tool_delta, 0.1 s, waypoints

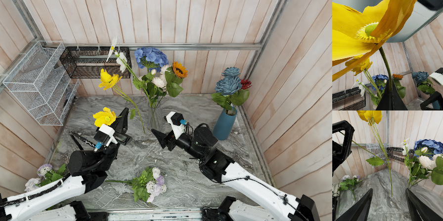R -20 552 379, -78 2 62, 62 0 78, 70. L -127 436 351, 42 -62 66, 90 21 -38, 0. Camera 901, 0 77 63, 100 0 0

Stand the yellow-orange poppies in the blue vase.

R500500500500500500501 L504522499496497500499
